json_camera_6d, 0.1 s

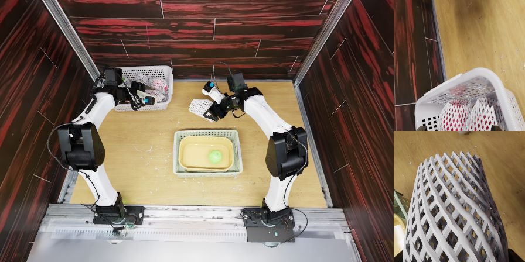R 59 -93 902, -62 13 78, 54 -65 54, 71. L -205 -168 935, 70 -14 70, -18 92 36, 46. Camera 916, -2 -49 -87
{"right": {"position": [0.059, -0.093, 0.902], "rotation": [-0.575, -0.748, -0.331, 0.537, -0.651, 0.537], "gripper": 0.071}, "left": {"position": [-0.205, -0.168, 0.935], "rotation": [0.694, 0.376, -0.614, -0.182, 0.917, 0.356], "gripper": 0.046}}

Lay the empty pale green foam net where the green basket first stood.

{"right": {"position": [0.102, -0.107, 0.902], "rotation": [-0.485, -0.816, -0.314, 0.682, -0.578, 0.449], "gripper": 0.068}, "left": {"position": [-0.243, -0.175, 0.980], "rotation": [0.808, 0.257, -0.530, -0.195, 0.966, 0.170], "gripper": 0.055}}
